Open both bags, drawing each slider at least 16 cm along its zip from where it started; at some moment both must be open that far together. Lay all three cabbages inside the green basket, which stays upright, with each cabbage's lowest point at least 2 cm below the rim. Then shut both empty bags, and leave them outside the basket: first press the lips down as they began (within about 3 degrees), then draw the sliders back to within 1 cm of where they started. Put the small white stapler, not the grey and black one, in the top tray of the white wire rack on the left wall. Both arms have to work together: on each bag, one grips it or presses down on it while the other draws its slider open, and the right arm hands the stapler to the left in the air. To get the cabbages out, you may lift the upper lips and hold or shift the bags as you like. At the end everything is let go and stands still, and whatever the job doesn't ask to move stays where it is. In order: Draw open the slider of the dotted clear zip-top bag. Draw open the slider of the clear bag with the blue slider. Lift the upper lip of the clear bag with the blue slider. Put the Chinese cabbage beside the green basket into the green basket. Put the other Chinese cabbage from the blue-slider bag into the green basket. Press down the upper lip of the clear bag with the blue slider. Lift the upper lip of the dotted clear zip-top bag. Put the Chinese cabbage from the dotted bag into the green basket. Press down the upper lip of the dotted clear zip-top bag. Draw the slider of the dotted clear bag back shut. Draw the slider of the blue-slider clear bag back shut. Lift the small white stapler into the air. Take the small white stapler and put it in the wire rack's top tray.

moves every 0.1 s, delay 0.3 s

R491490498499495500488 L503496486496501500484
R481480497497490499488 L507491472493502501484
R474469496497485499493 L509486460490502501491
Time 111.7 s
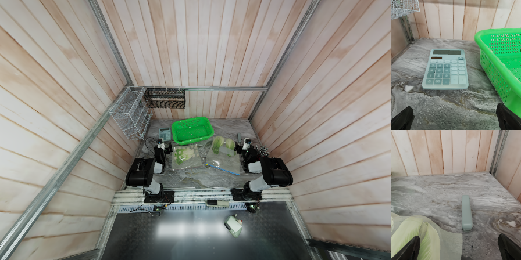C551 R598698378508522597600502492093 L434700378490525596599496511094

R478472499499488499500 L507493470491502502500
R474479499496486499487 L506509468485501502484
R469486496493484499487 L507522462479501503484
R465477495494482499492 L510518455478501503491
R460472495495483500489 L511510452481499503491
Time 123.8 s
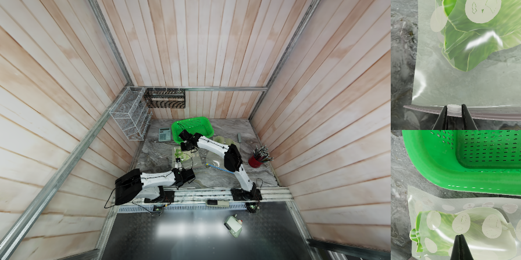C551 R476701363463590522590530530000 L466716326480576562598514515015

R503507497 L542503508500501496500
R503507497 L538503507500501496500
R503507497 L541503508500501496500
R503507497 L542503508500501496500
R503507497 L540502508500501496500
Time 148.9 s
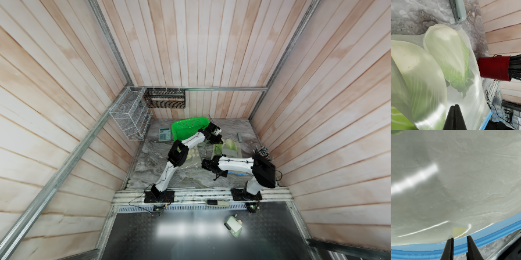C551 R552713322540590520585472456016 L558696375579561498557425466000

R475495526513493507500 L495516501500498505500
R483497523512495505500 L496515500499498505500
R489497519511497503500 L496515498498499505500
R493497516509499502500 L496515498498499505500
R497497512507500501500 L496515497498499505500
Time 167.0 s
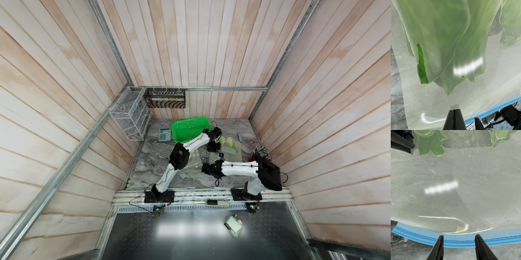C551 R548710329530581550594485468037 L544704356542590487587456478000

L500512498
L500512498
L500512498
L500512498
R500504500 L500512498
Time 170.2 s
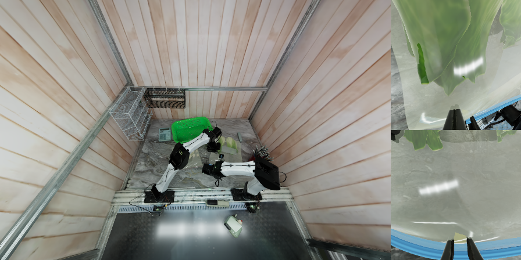C551 R549715330531581550593484468015 L544704356542590486587456478000

L500512499
L500511499
L500512499
L500512499
L500512499
L500511499
L500512499
R503501498 L500512499
R506502495499500500500 L500512499
R513501493498500500500 L500512499
R520501490497500501500 L500512499
R525500488496500501500 L500512499
R525500487495500501500 L500511499
R521500489495500499500 L500511499
R522500488494500498500 L500512499
R522500488494499497500 L500512499
R523500487494499496500 L500512499
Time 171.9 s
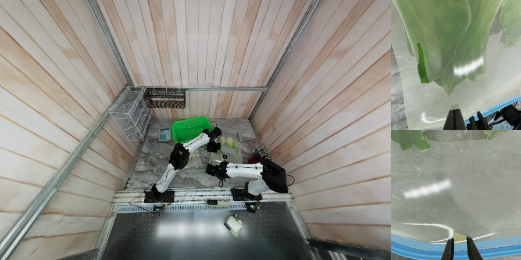C551 R554714328527582550594489467015 L544704356542590486587456478000

R523500488494499495500 L500512499
R523500488494499495500 L500512499
R524500488494499494500 L500511500
R525499487494499494500 L500511500
R525499487494499493500 L500511500
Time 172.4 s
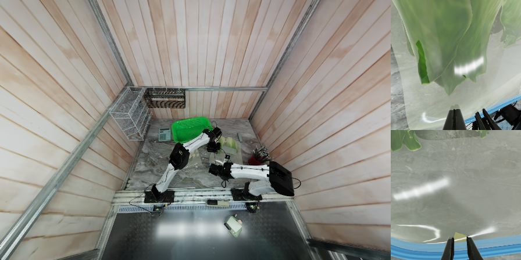C551 R557714327525584549594491467015 L544704355542590486587456478000

R523500488495499493500 L500511500
R520500489495499493500 L500511500
R517501490495499493500 L500511500
R516501491495499494500 L500511500
R515501491496499494500 L500511500
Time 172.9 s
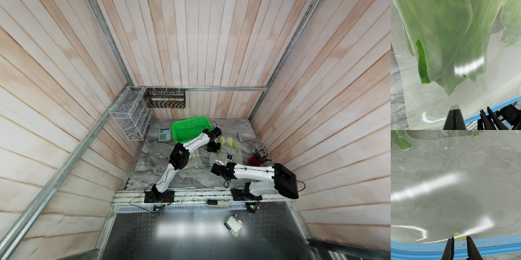C551 R560713326525584548594491467015 L544704355542590486587456478000

R514501491496499494500 L500511500
R513501492496499494500 L500511500
R512502493496499495500 L500511500
R510502494497500496500 L500511500
R507502495497499497500 L501511500
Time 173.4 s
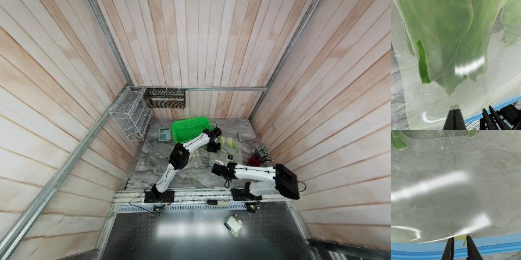C551 R561713325526584547594490467015 L544704355542590486587456478000

R504503496497500498500 L501511501
R500503497 L500511500
R497503499 L501511500
R496503499 L501511501
R496503499 L501511501
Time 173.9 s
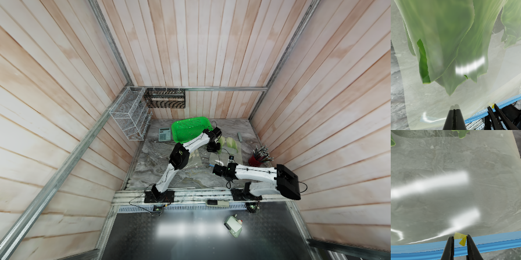C551 R565712324530583546593484468015 L544704355542590486587456478000

R496503499 L500511501
R496503499 L501511501
R496503499 L501511501
R496503499 L501511501
R496503499 L501511501
R496503499 L501511501
R501502497 L501511501
R507501496497500502500 L501511501
R516500492494501503500 L501511501
R523499490492501504500 L501511501
R527498488490501504500 L501511501
R528498487490501503500 L501511501
R521499490492500500500 L501511501
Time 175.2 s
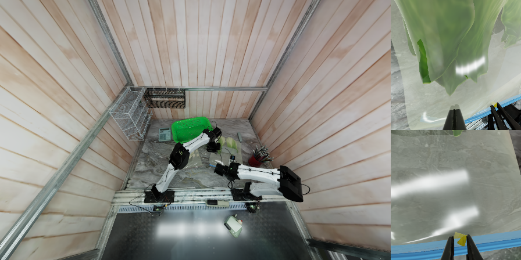C551 R569712323528586543594485468015 L544704355542590485587456478000

R521499490493499498500 L501511501
R519499491493499498500 L501511501
R519498491493499499500 L501511501
R517500491494499499500 L501511501
R515500492494499499500 L501511501
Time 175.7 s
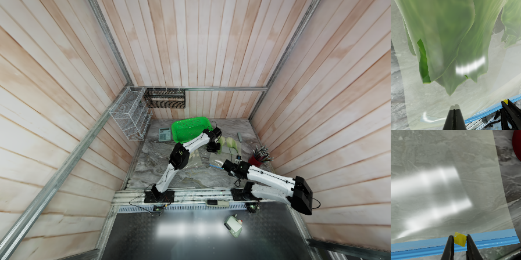C551 R576711320524591534594487467015 L544704355542590485587456478000

R514500492493499499500 L501511501
R513500492492500500500 L501511501
R512499493492500500500 L501511501
R512499493492500500500 L501511501
R510499494494499499500 L501511501
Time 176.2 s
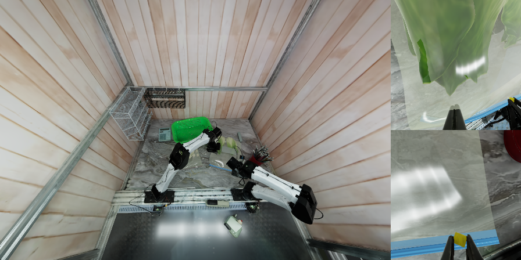C551 R581710319522594528594488467015 L544704355542590485587456478000

R508500494497499498500 L501511501
R506500495498499498500 L501511501
R505500496 L501511501
R505500496 L501511501
R505500496 L501511501
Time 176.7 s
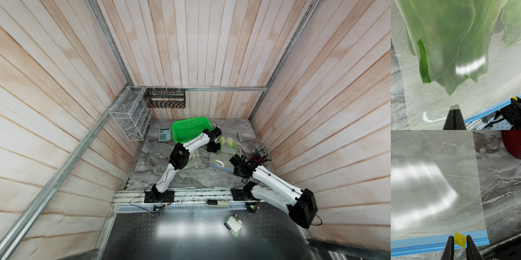C551 R582710318520595522594488467015 L544704355542590485587456478000

R505500496 L501511501
R505500496 L501511501
R505500496 L501511501
R505500496 L501511501
R505500496 L501511501
R505500496 L501511501
R505500496 L501511501
R505500496 L501511501
R504500496 L497496502
R503500497 L493482503
R502500498 L490469504
R501499500 L489454509505500497514
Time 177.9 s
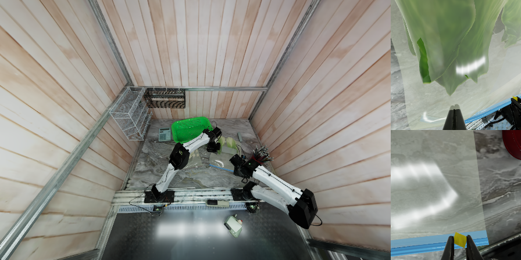C551 R583710318520595522594487468015 L544704355542590485587456478000

R500499501 L492437514512501491507
R494499500500504498500 L492434518521502486506
R487499499500507499500 L492431520530504482500
R481498499501510499500 L493430521536505479512
R485498501502509500500 L509433527533504477509
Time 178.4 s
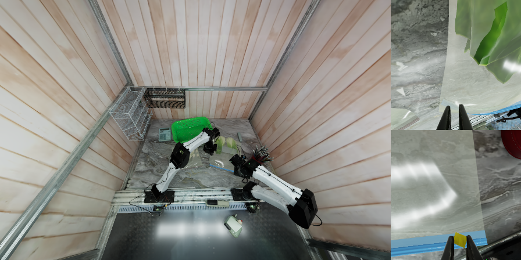C551 R583710317521596521594486468015 L532706353524595480594472480007

R489498504503507502500 L523439531527503476505
R486497505504508503500 L521444533528503477500
R480498505504510503500 L509447529531504478508
R474497506505512503500 L499441528536504479508
R476497510506510504500 L510432531533504477512
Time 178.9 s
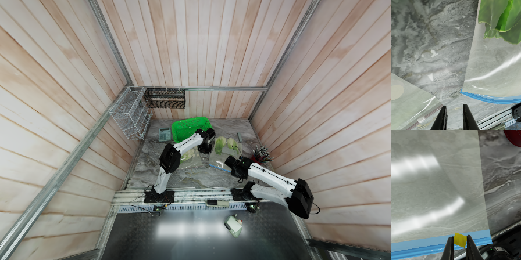C551 R580710315526595516591481463015 L523701353525597497592475470018

R481497512507507506500 L523431533529503476509
R485498512507505506500 L530438531523503477505
R479498512507508507500 L518443527525503479500
R473498512508511506500 L507441525531504479500
R473497512508510507500 L499435526537505478508
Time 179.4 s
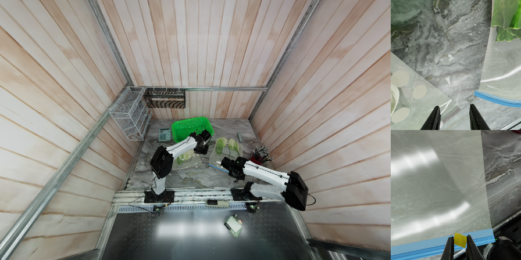C551 R577710313531594512588477459015 L516699354526596512591480463033

R477497514509508507500 L509430530534504477508
R482497515509505508500 L522429533529504477505
R482497515509504508500 L530434531523503478500
R483497516509504508500 L519437527527504479500
R483497516509504508500 L508436526532505479508
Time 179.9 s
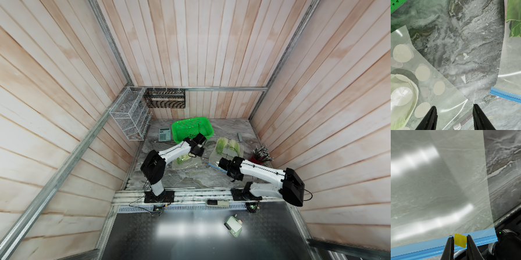C551 R574710312532594509585475454015 L509699355528592528589486457041

R483497516509504507500 L499433527538505479508
R484497516508502507500 L508427529535505478513
R485497515508501506500 L520425531530504477509
R489498514507499504500 L528428529525504478505
R493498511505498502500 L526434524521503479500
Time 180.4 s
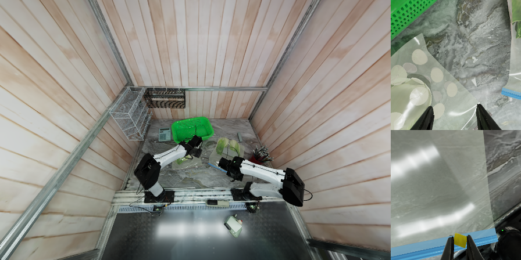C551 R573710312530595509584478450015 L502699356529587540587492452052

R498498507503498500500 L516435523525504480500
R500498505502498499500 L510434522529505480500
R502499503501498498500 L505436521530505481500
R503500501501498498500 L509440521526504483500
R503500500500498498500 L511442521525504483508
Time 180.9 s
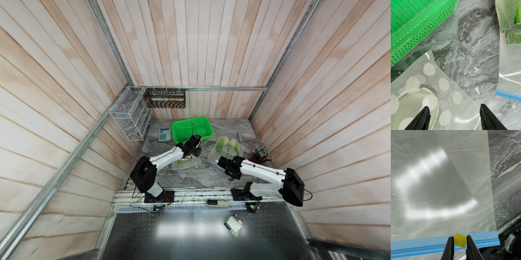C551 R569710316525596514584486448015 L502695359535580549586494449057

R503500500 L511443520524503484508
R503500499 L508444518524503484505
R503500499 L509442519525503484500
R502500498 L509441519525503484500
R502500498 L508441518525503484500
